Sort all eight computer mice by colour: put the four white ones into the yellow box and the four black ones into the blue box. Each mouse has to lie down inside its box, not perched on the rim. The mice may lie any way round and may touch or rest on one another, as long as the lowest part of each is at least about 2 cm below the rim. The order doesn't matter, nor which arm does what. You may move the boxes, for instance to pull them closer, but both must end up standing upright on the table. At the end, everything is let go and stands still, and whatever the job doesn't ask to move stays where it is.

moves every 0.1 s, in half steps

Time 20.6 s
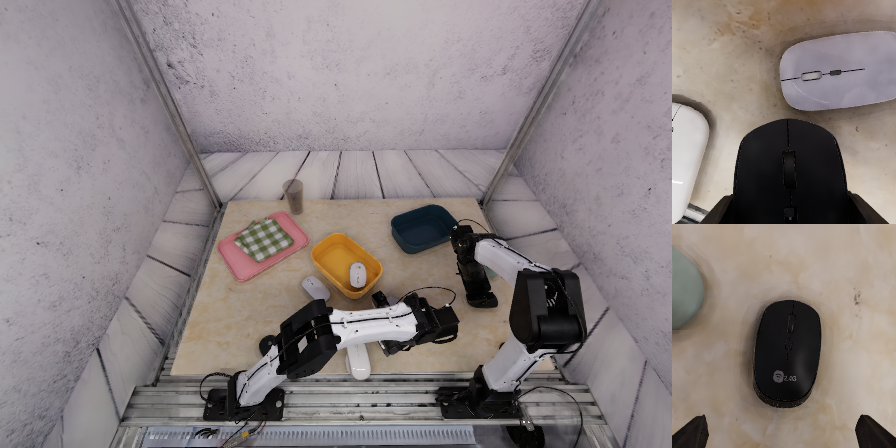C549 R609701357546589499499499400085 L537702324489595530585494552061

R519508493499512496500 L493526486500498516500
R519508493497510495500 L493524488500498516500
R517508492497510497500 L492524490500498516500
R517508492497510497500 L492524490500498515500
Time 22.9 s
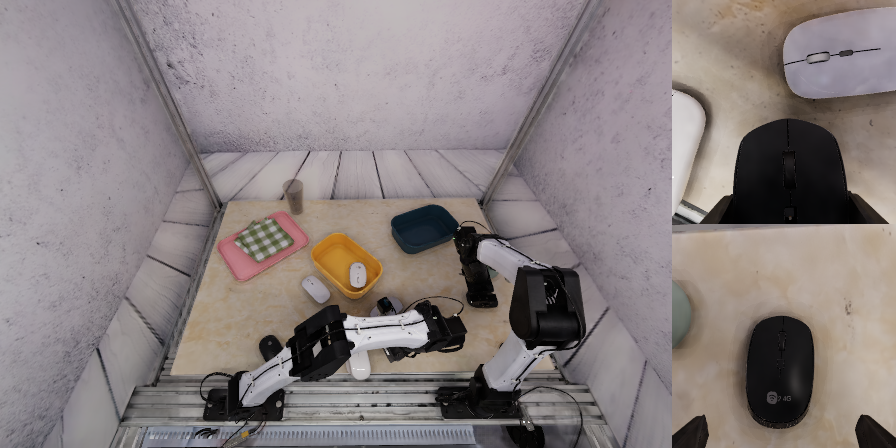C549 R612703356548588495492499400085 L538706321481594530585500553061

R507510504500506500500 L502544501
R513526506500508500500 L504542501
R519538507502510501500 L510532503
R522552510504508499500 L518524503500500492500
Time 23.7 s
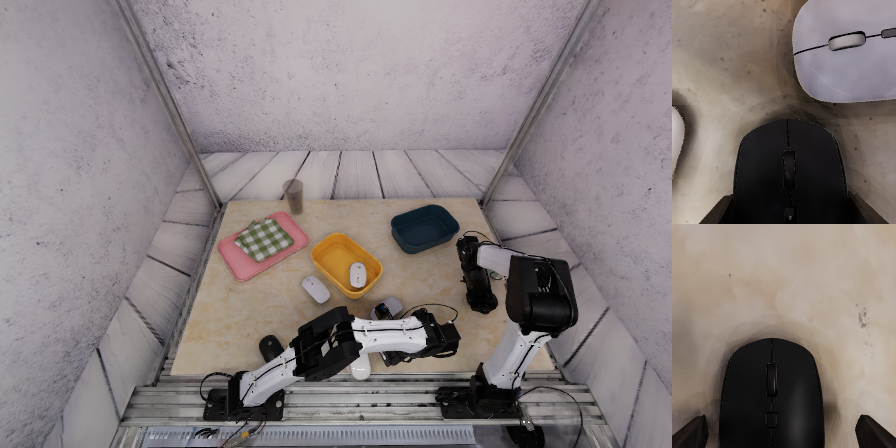C549 R617715354547587489484496401085 L537716321479593530585502553061

R508524510506496500495 L512508501500500494520
R504516509504494501490 L512504501500500494513
R501512504502494501490 L512496501500500494500
R499510502500496500490 L512490501
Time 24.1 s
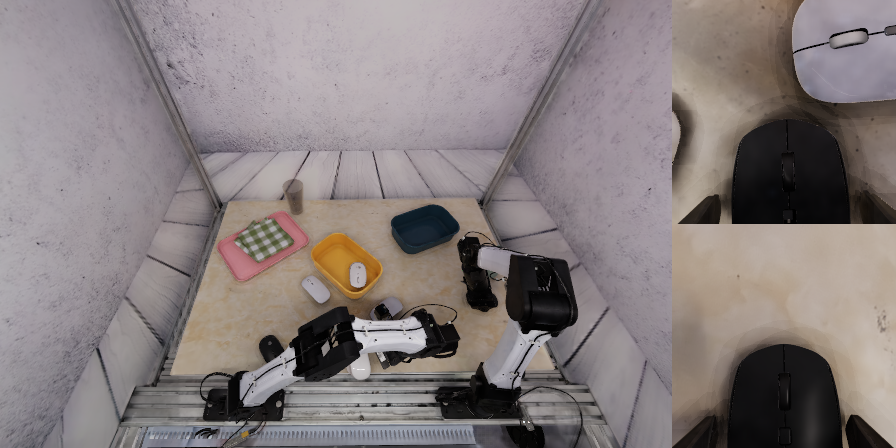C549 R619717356548588492485499401074 L537717321479593530585502553080

R498510499500496500490 L512484501
R499508498498496501490 L512470501
R499508498498496499490 L512458501
R498490499500496500490 L512446501
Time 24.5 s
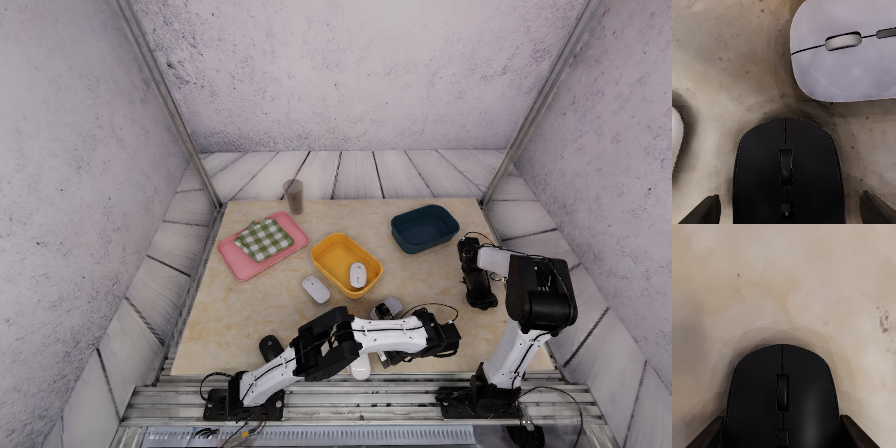C549 R619717356548588492485499401062 L538715321480593530585502553080

R498474499500498500490 L508440500
R499462498500498500495 L506444500
R499454498500498500495 L504450499
R499446502502498501495 L506452500500500494500
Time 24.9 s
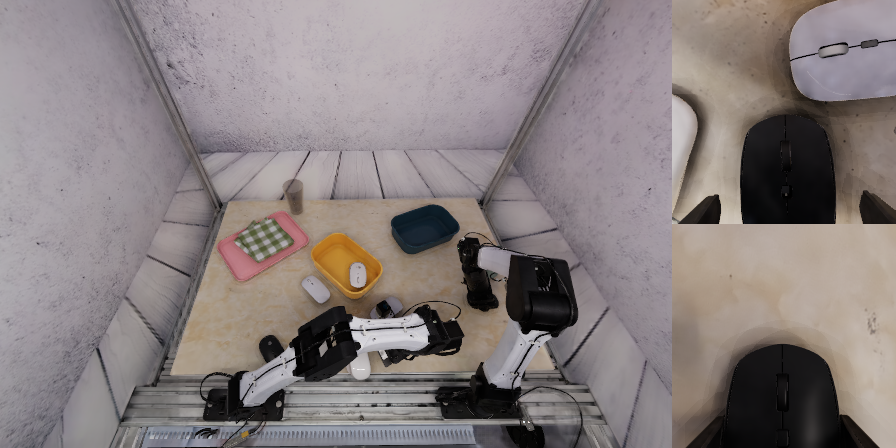C549 R618716354547587490486496401062 L537712321478593529585503553080

R500444508504498499505 L508454500500500492500
R499446510 L510454501500500492500
R500452508 L512456501501500490500
R500452506 L512456501501500490500
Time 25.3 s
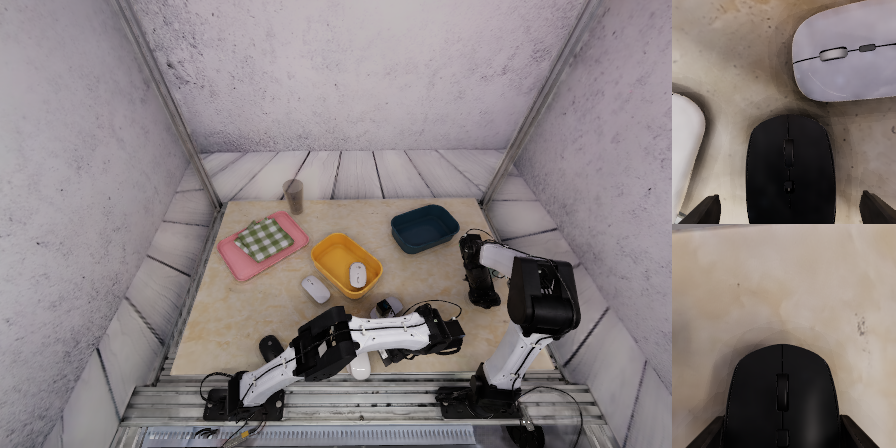C549 R618713355547587490486496401062 L537710321478593529585504553080

R500452508506500500500 L512456501501500490500
R500454508506500500500 L512456501501500490500
R500460508506500500500 L512458501501502490500
R500466508506500500500 L512462501501500490500
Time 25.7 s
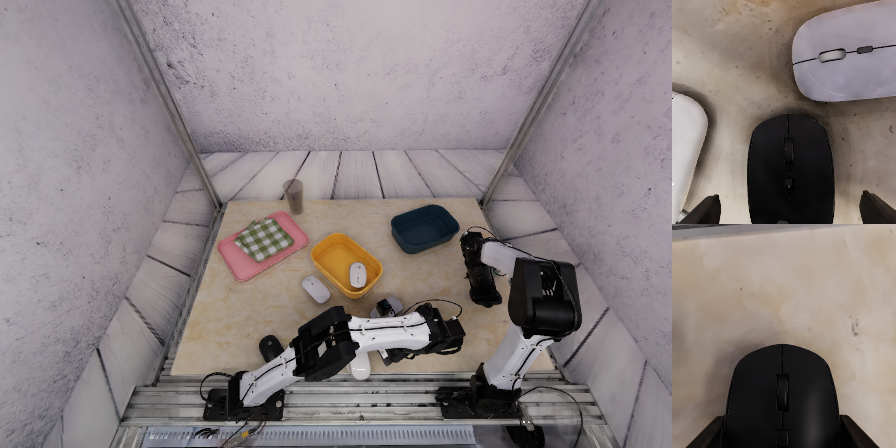C549 R619710355547587489486495401062 L537710321477593529585504553080

R498470508506500500500 L512462501501500490500
R499470510508500500500 L512462501501500490500
R499474510508500500500 L512462501501502490500
R498484506 L510466501501502490500
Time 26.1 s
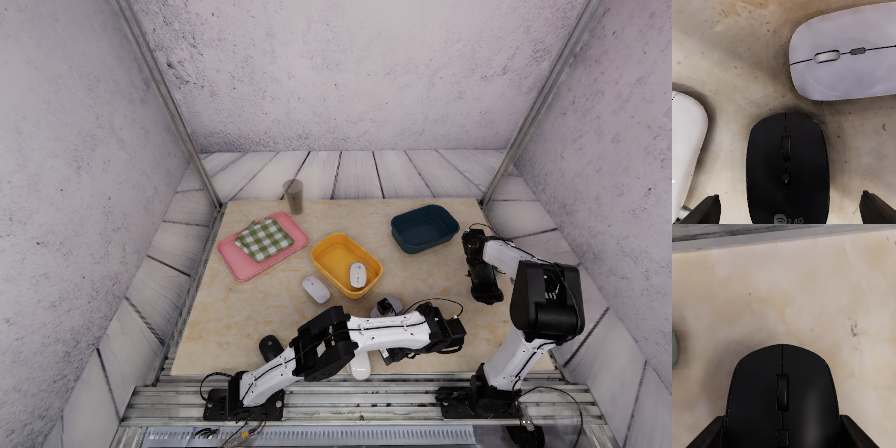C549 R619707356548588492486498401062 L538708321478593529585503553080

R498496501 L508472500500500492500
L506484502
hold
L498508499
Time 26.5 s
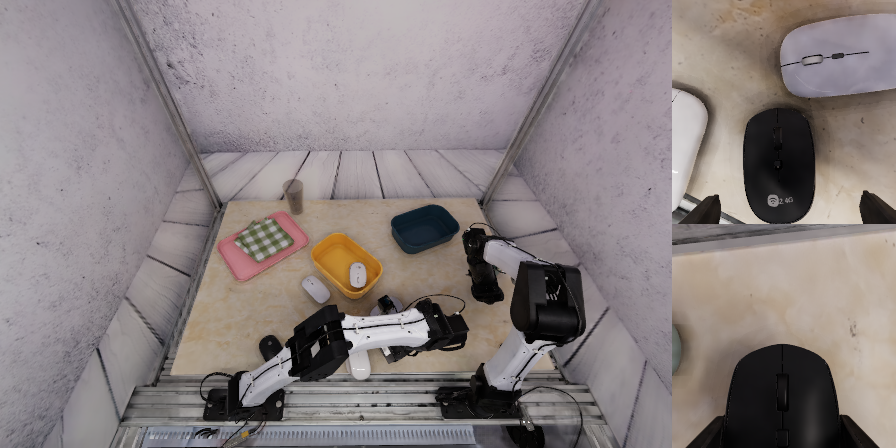C549 R619706356548588492486499401062 L539704321482594530585499553080

L497508497
L499508498
L499508498
L496508499
L499508498
L499508498
L499508498
L498508499
R492498508500492500500 L489498495499500502506
R482496514500484500500 L483488493500500500506
R466490528500468500500 L468472487
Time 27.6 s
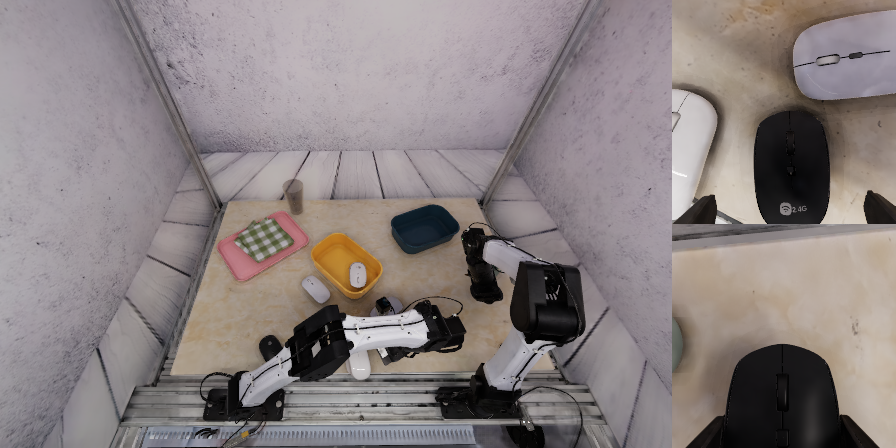C549 R617706357548588493489498401062 L536706321479593529585503553085

R452484539500454500500 L462448486
R446478546500446500500 L465436484502500492500
R447472550502444501500 L469438483503500490500
R448470554504444499500 L469452483
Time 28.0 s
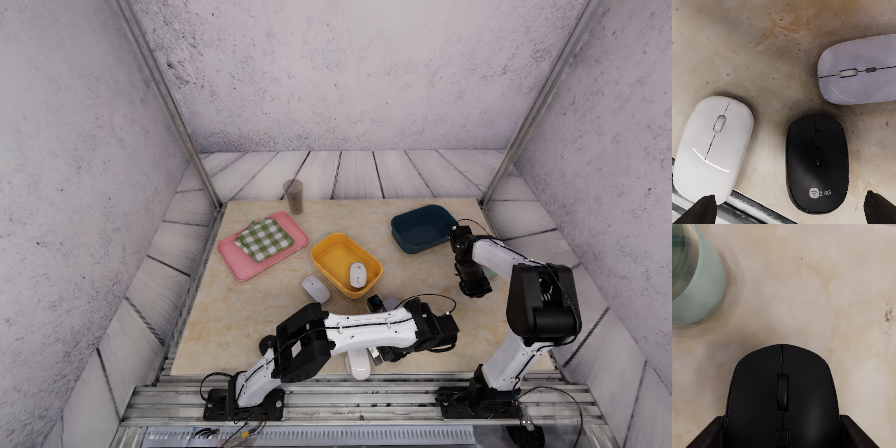C549 R609705362547588504514497401062 L530698319481594529585501552085

R447468558504442499500 L465464482
R447466560504442499500 L471470486
R446466562506442502500 L473470486
R447464565506442502500 L476470487
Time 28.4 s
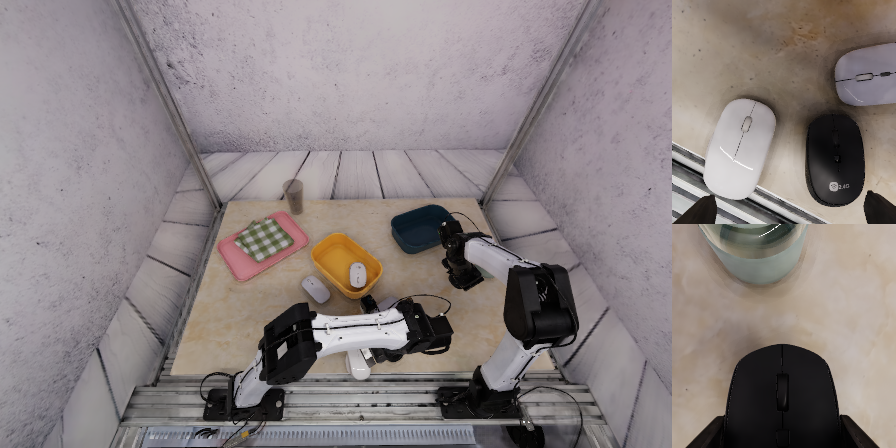C549 R602703368545588515538496407062 L526695317481594529586501552085

R447464565506440502500 L476470487
R447464567506440502500 L476470489
R446466568506438500500 L474470489
R448466571506438500500 L474470489
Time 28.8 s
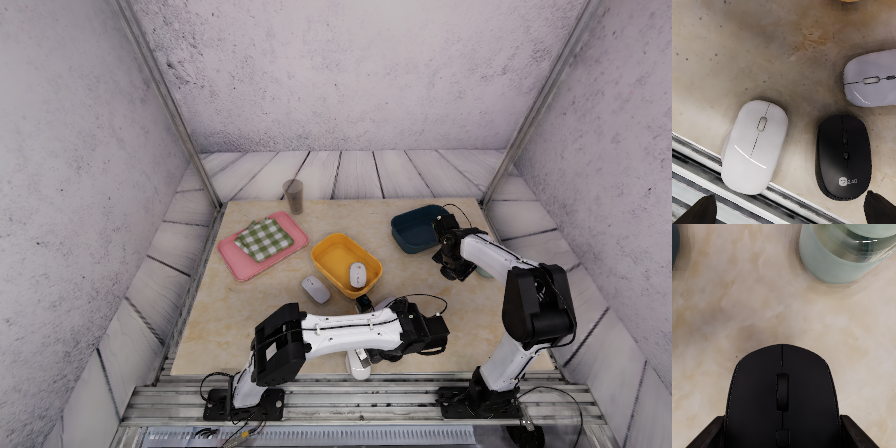C549 R595699375538589525561496421062 L523692316482594529586501552085

R448468571506438502500 L475470487
R447474573506438502500 L475470487
R447482573504438501500 L475472487
R447492575502438501500 L480478490
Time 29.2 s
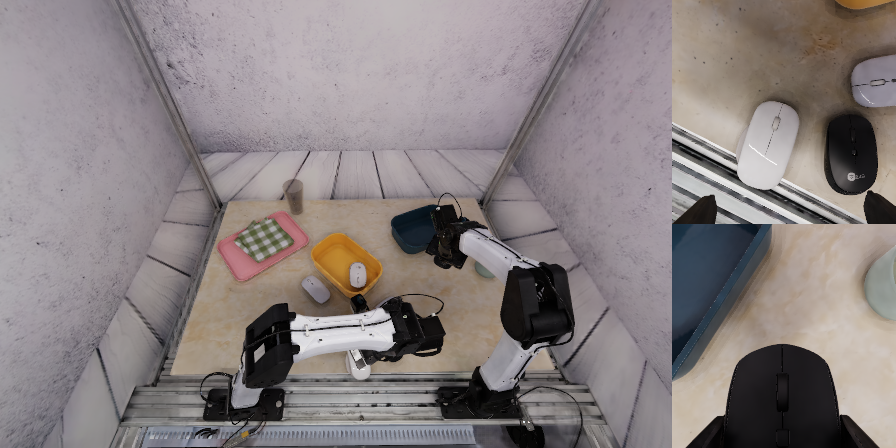C549 R589694383528589537581499441062 L519688315482594530586500551085

R448498577502436501500 L486484492
R448500577502436501500 L493490494
R450500578504436501500 L495492495
R454500581506436502500 L495492497
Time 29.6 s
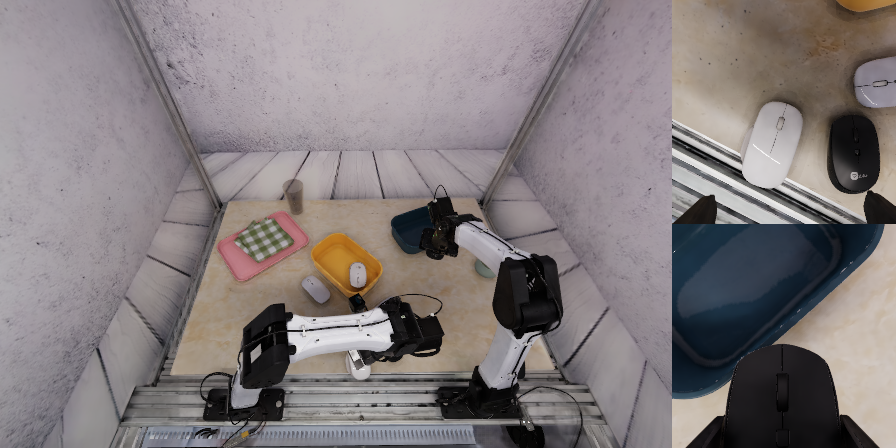C549 R582694393515590542595498470062 L518688314482594529586500552085

R455500581506436502500 L495492497
R457498584506436502500 L497492497
R461498585506436502500 L497492497
R462498581505436503500 L499496498
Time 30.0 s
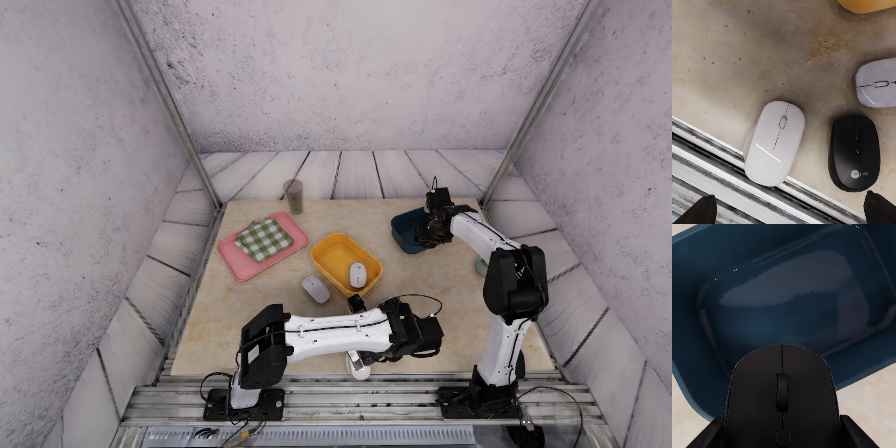C549 R576694405502589545600499498062 L518687314482594530585500552085

R463502575503436503500
R463506567501440502500
R468508558499444502500
R471510546499452502500
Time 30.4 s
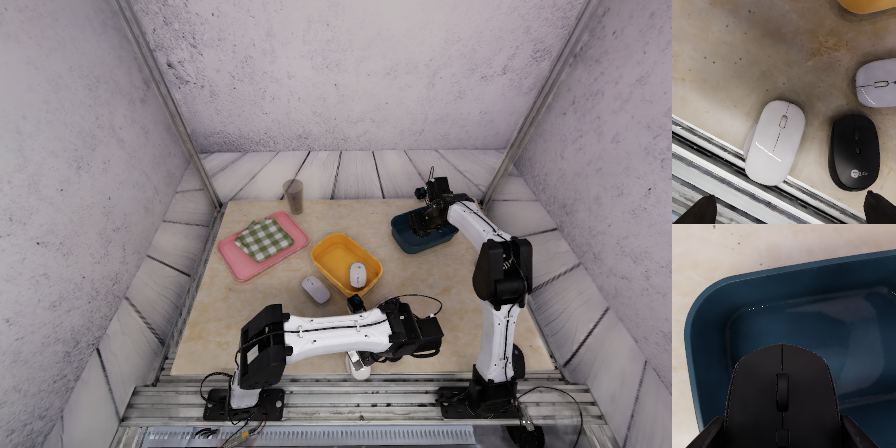C549 R573693415490589545597499524062 L518686313482594530585500553085

R478510527499464504500
R482512522499470504500
R482512520499474504500
R482510528501476504500
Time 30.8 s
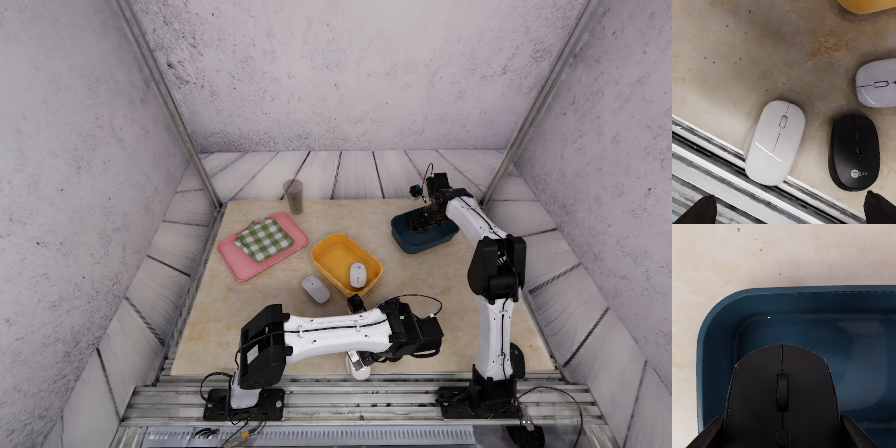C549 R571693418484589543593499536062 L518686313482594530585500553085

R485512527501478504500
R485512525501478504500
R487512524501478504500
R488512522501480504500
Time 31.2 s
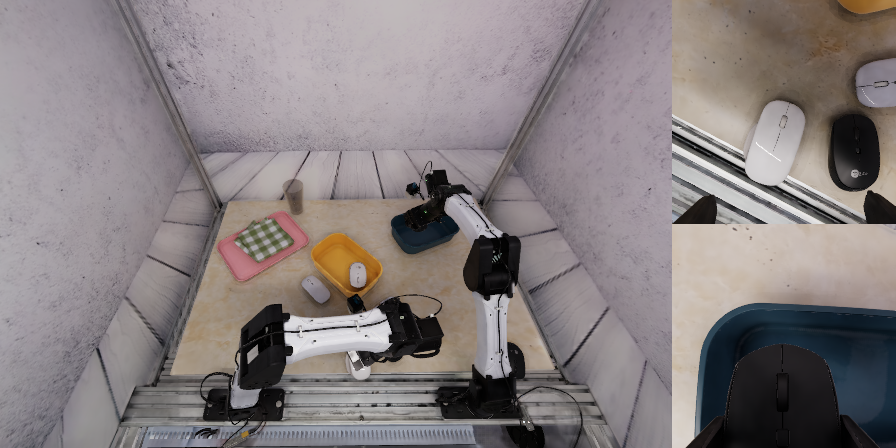C549 R570693421481589541590499544062 L518686313482594530585500553085

R489512518501484504500
R491512512499490504500
R492512508498492506500
R492512508500494506500
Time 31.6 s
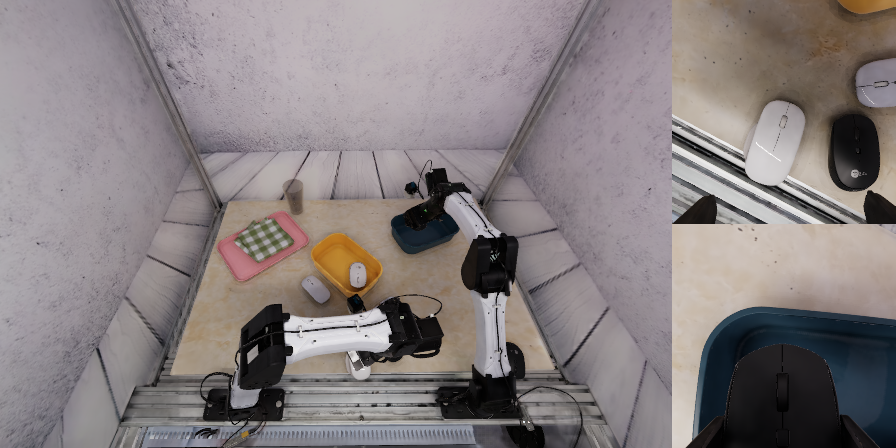C549 R569693422480589540589499547062 L518686313482594530585500553085

R491512510500494506500
R493512511501496504500
R493510511503496505500
R496506507
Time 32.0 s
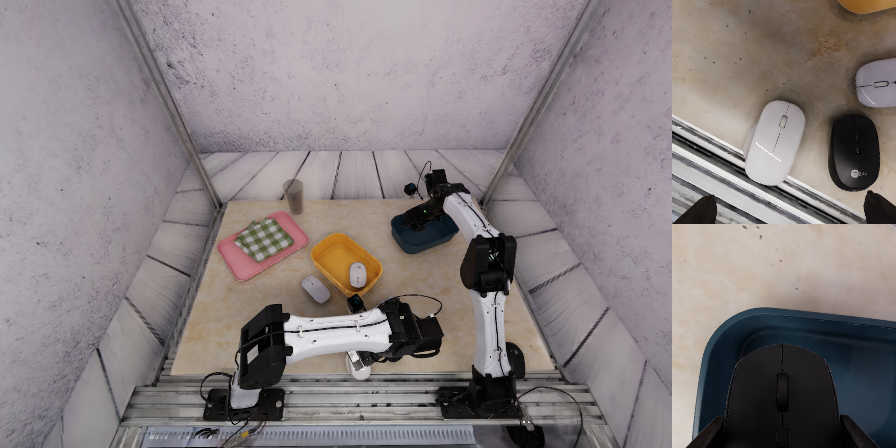C549 R569695422477589539588501548062 L518686313482594530585500553085

R498500508
R499500504
hold
R499504498
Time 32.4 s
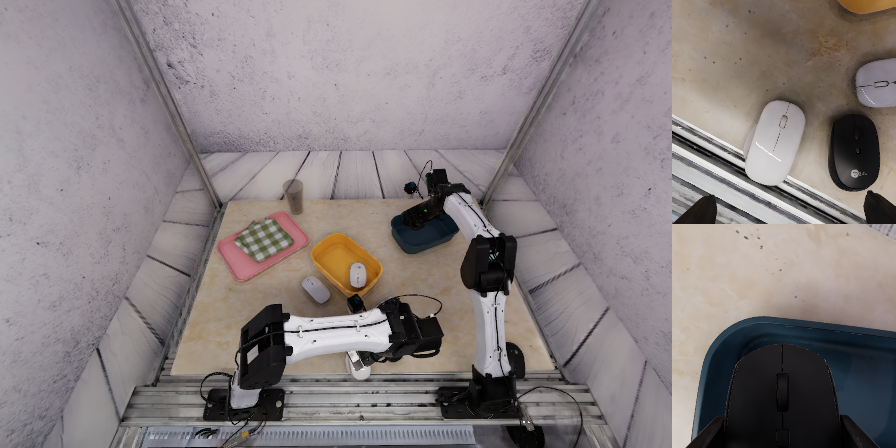C549 R569695424476588541587501549062 L518686313482594530585500553085

R499504496
hold
hold
R500494500
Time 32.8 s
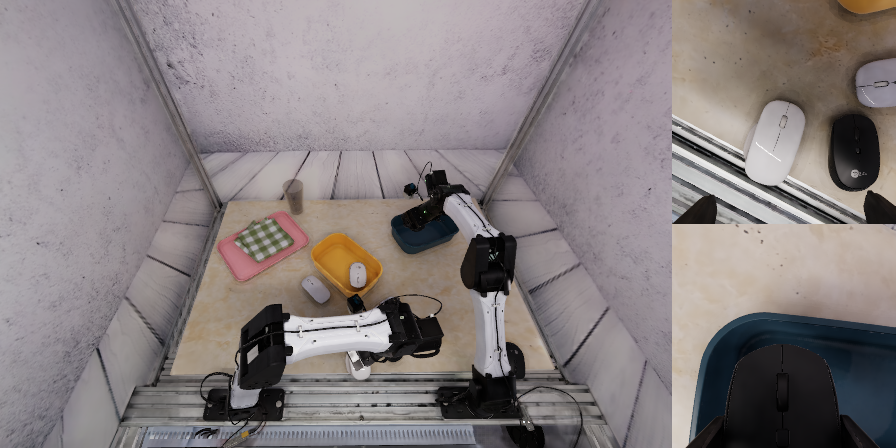C549 R569696423476589540587502549062 L518686313482594530585500553085

R500494500
R500494500
R501516502500502500500 L499508498500506500500
R501538504500504500500 L499516496500510500500
R501560504 L498524491500516500500
R501568504 L503526490501522496500
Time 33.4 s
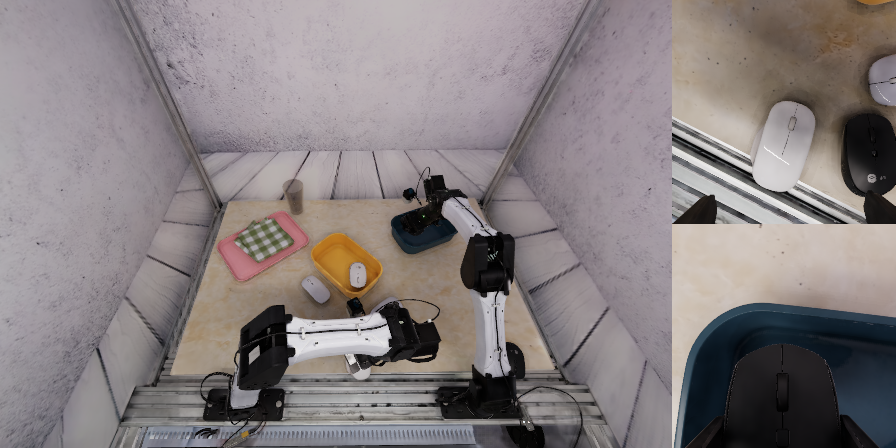C549 R569702422476589538587502549062 L516690312480593529587503549085

R502566509 L506522491502522492500
R501564513504504499500 L508520492502522492500
R502556515506504500500 L514518495503522490500
R502554515 L514520495502522492500
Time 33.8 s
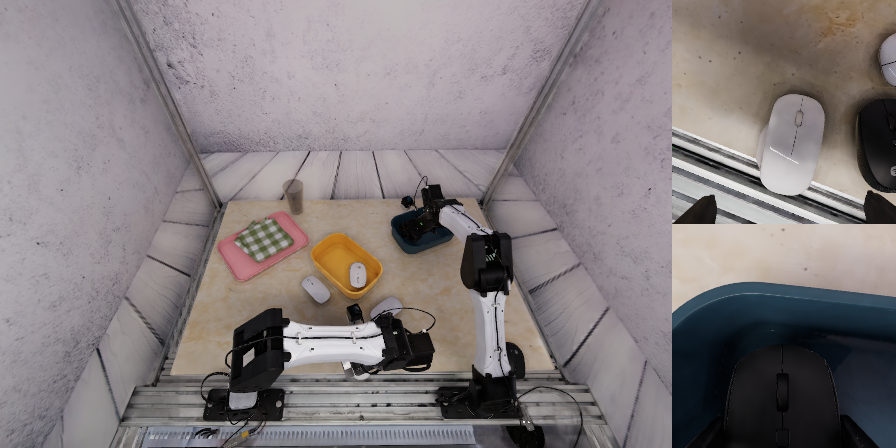C549 R569710422476589539587502549062 L515694310483594530591504541085

R503546511 L511520497504520493500
R502538509 L511520497504520493500
R502528507498504499514 L511520497504520493500
R503522505498504499511 L513518497505520491500
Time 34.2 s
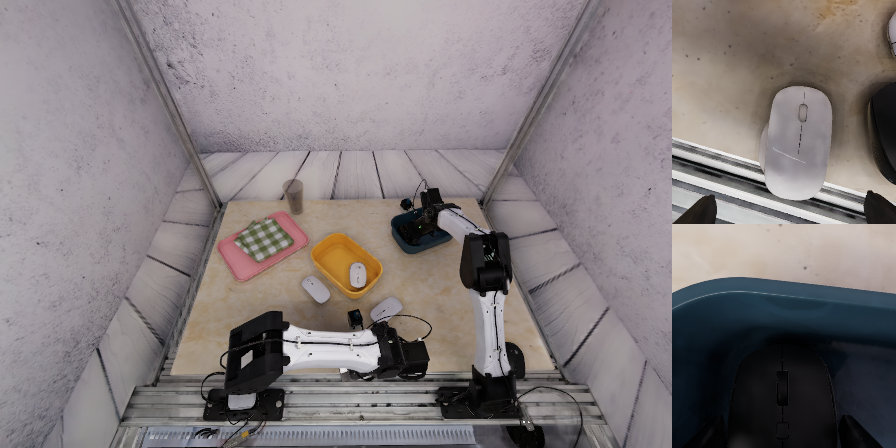C549 R568713423476588541587501549069 L514700307486594531595504531085

R504520501496504499507 L513518497505522491500
R504516501 L513518499505522491500
R502502499 L514508502505516491500
R502488499 L517500507505510491500
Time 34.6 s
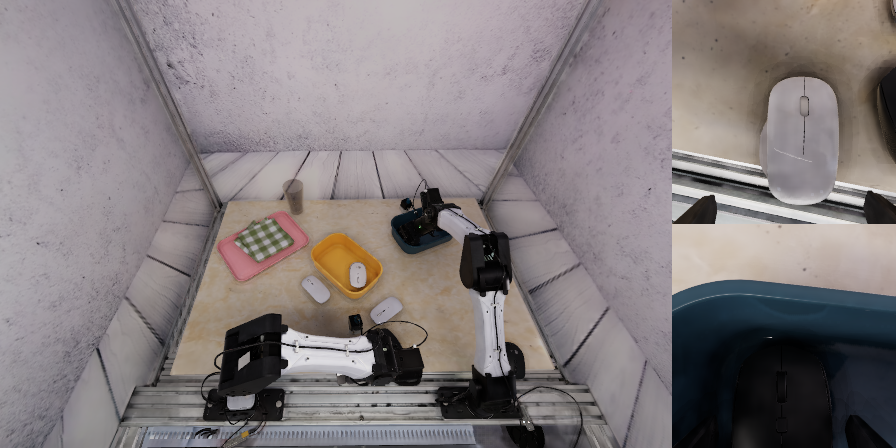C549 R568713423476588541587501549073 L513703306489594532597504524085

R502460499 L518494509505506491500
R504436501 L514492508506504493500
R504420499496504499513 L511492507505502495500
R504414493496504499513 L508492508505502495500
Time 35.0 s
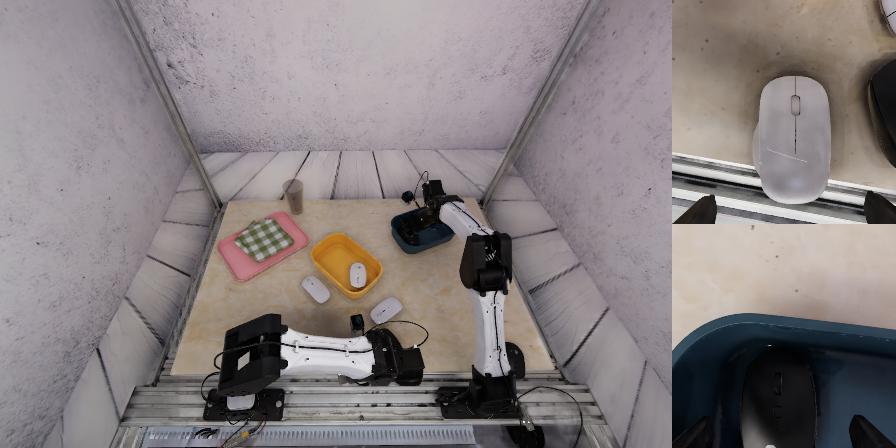C549 R568706425476588542587501549078 L514703306491594532598502522085

R512424470494508498508 L508494508505502497500
R520434449492510498500 L507494506
R530450427492514498500 L503496503
R538460419494518498500
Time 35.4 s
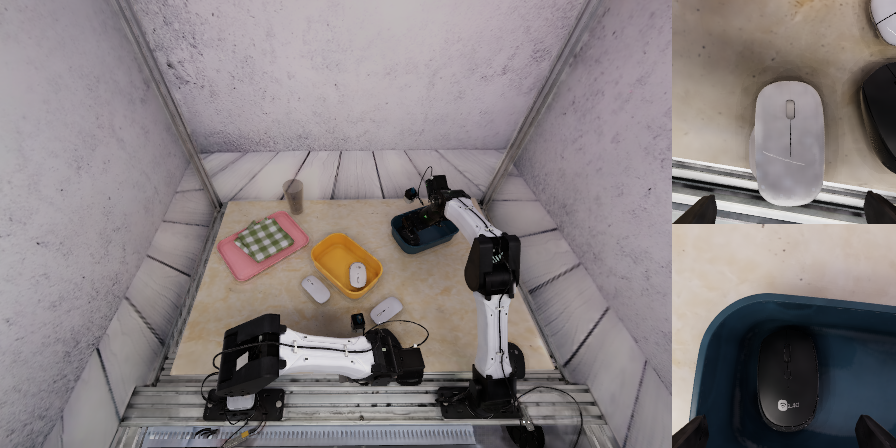C549 R570698418477589539588502547085 L515702307492594534598500521085

R546474419497522497500
R548482428501522496500
R547486434505522497500
R546484436507522498500
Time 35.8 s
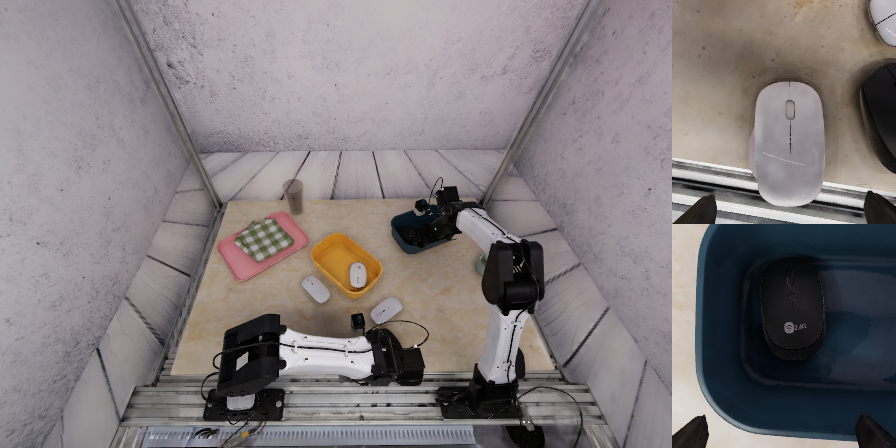C549 R576698403481591536592504540085 L515702307492594534598500521085

R545480440507522498500
R547480442507522496500
R545482440507522496500
R544486435505522497500
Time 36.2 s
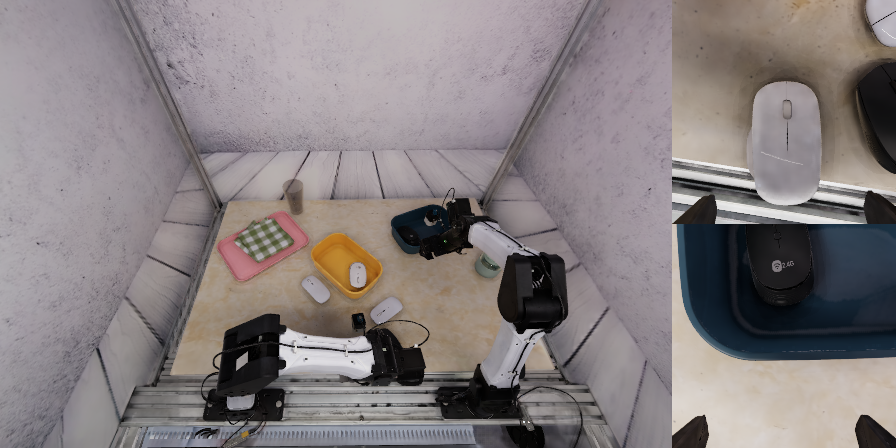C549 R582698391484591538595503532085 L515702307493594534598500521085

R545488433503522497500
R547490434503524497500
R545492431503522497500
R544494429501522496500
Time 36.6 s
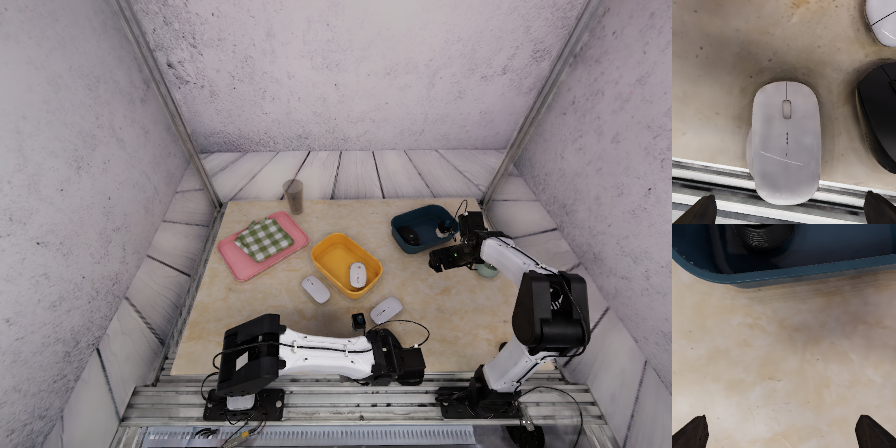C549 R587698380488591539597502525085 L515702307493594534598500521085

R544494429501522496500
R544494429501522496500
R544498427501522498500
R545500425501522498500
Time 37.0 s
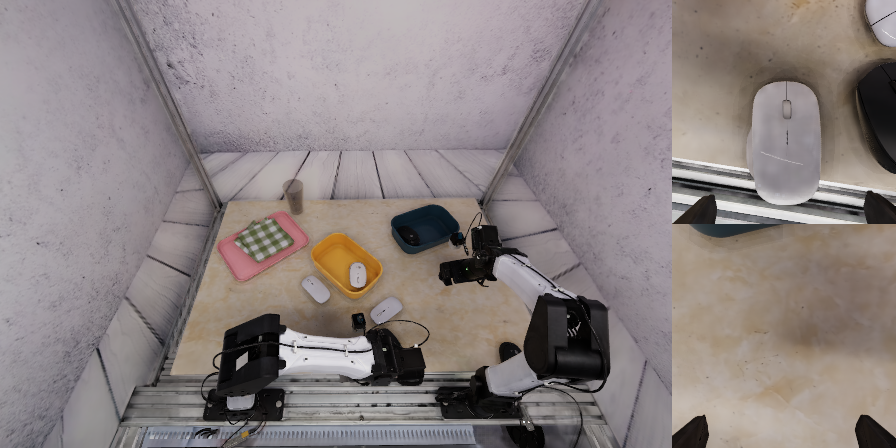C549 R593699367492592539599502515085 L515702307493594534598500521085

R543500425499520498500
R541502424499520498500
R542502422497518497500
R539506417495518497500
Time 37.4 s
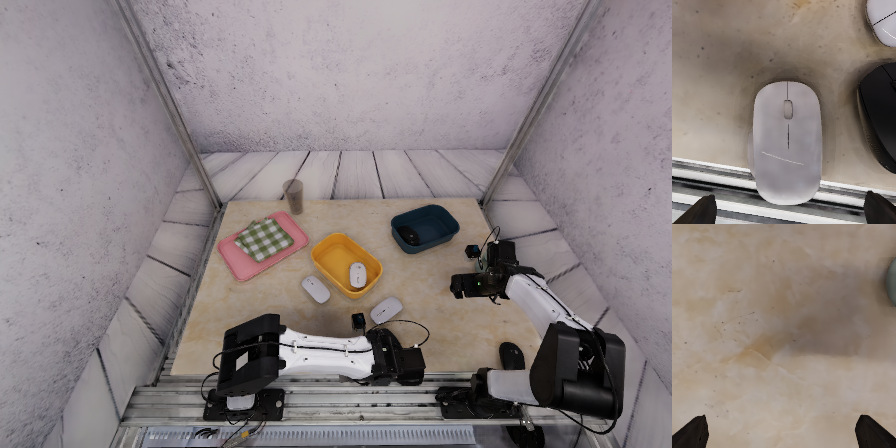C549 R599699357496591541600502507085 L515702307493594534598500521085

R537508415492516498500
R536508412492514498500
R536510410492514498500
R533510409492512500500
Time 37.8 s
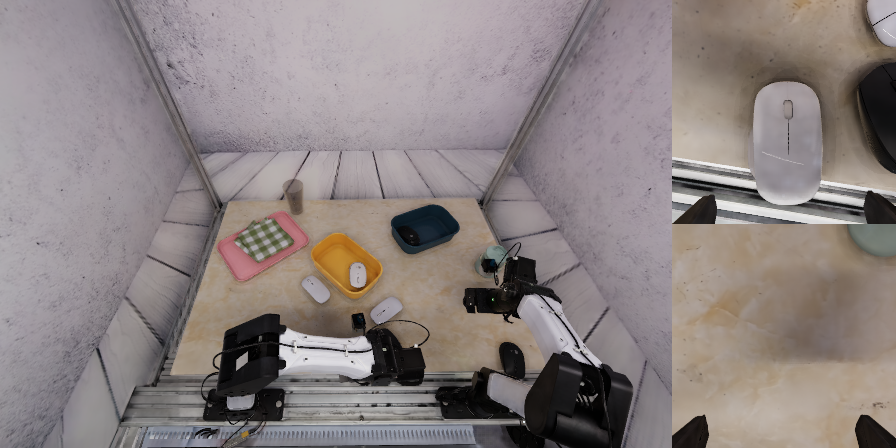C549 R606699345501591541600501496085 L515702307493594534598500521085

R526512410491510502500
R524512411491510502500
R522514411491508504500
R520514410491508504500
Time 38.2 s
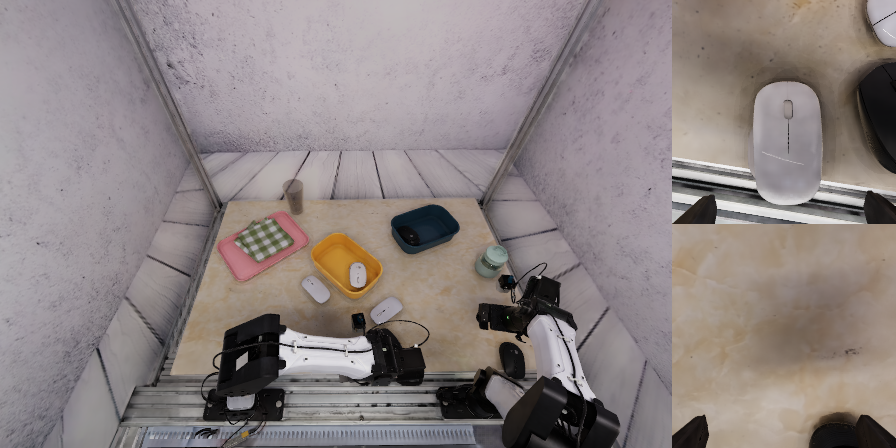C549 R614700330507592539599500484085 L515702307493594534598500521085

R520514410491506504500
R516514411490504506500
R502512438492498506500
R496512447494496507500
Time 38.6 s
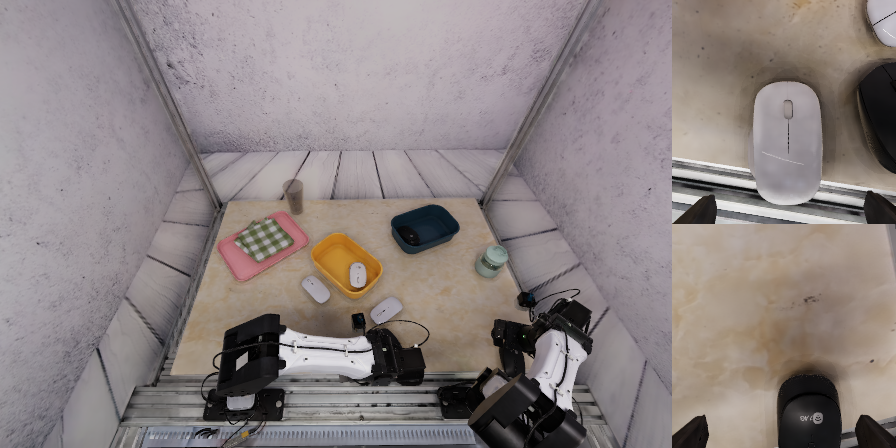C549 R619701319510593537597499476085 L515702307493594534598500521085

R495512451494494507500
R500510446496500507500
R493508463497496505500
R487506472497494505500
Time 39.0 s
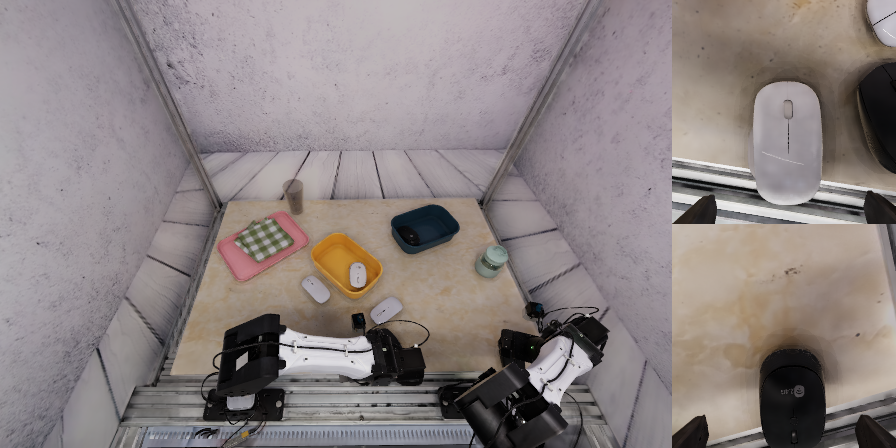C549 R622702312511593535596499473085 L515702307493594534598500521085

R486506474498494508500
R491506473498498508500
R490506475498498508500
R489506480498496508500
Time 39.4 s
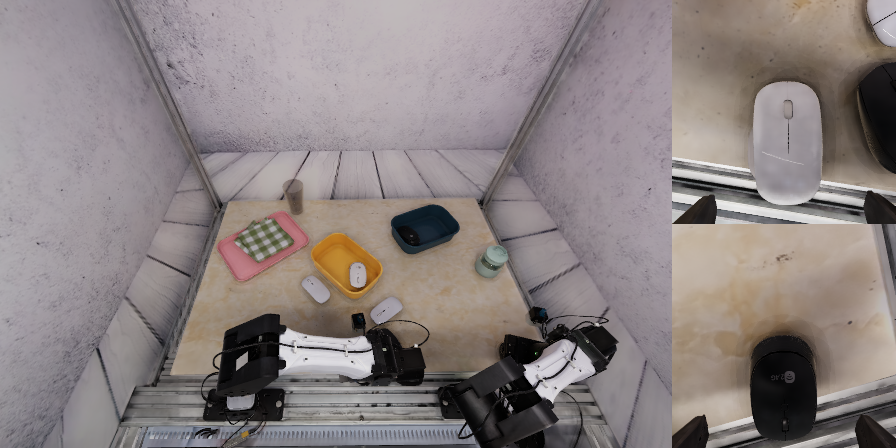C549 R623702309512593535596498473085 L515702307493594534598500521085

R489508480498498508500
R489508480498498508500
R488506482498498508500
R484506490499498510500
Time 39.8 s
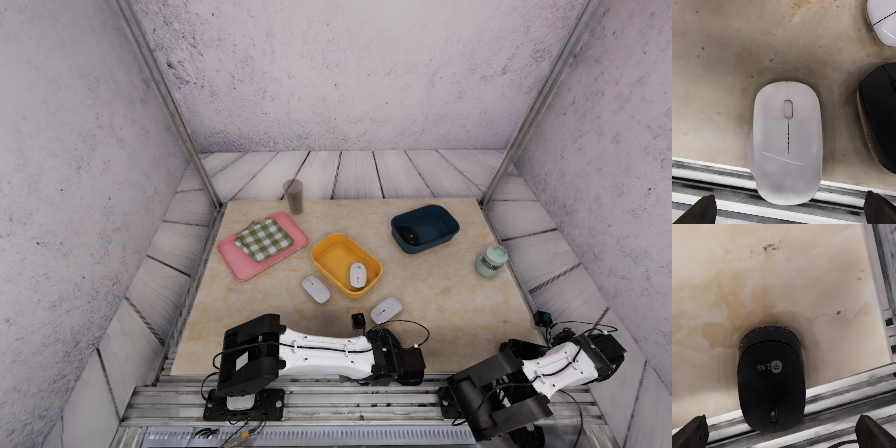C549 R625702306513593534596497472085 L515702307493594534598500521085

R483506495499498510500
R482504497499498510500
R482504497500498508500
R482504497500498508500
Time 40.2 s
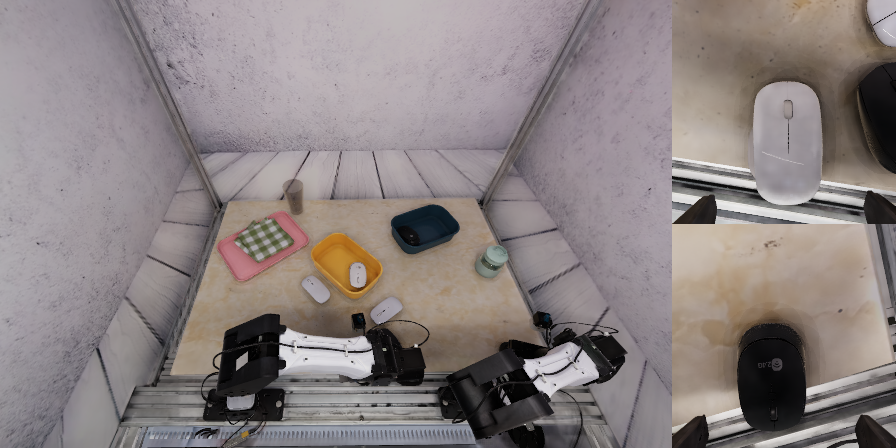C549 R625702306512593534596498472085 L515702307493594534598500521085

R482504497500498508500
R484504498500500508500
R488502499
R494502500
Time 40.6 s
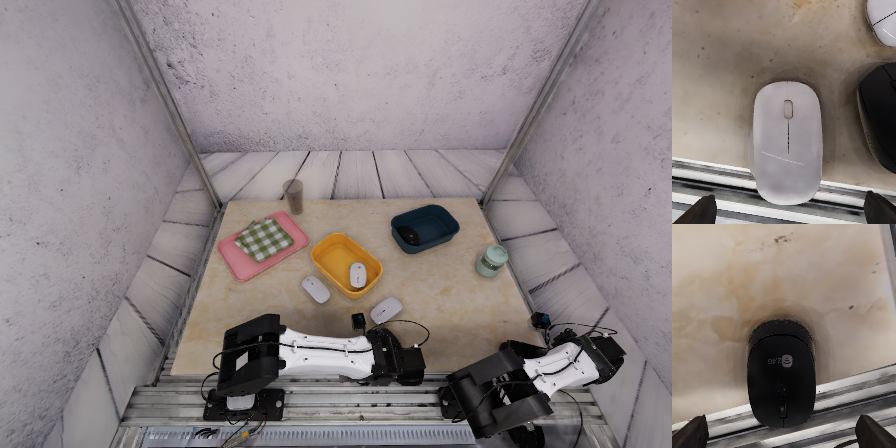C549 R623703306509593534596501473085 L515702307493594534598500521085

hold
hold
hold
hold
R503522503500494500500 L494522509498502499500
